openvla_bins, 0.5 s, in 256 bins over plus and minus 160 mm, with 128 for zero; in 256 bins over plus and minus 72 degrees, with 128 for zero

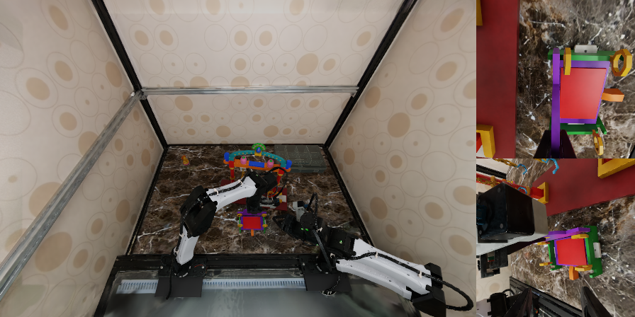R 175 274 755, -64 -5 76, 59 60 54, 43. L 72 246 835, 1 64 77, 0 77 -64, 5. Camera 897, 0 -65 -76

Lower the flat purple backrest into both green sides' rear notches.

128 128 128 128 128 128 120 130 129 133 127 129 128 0
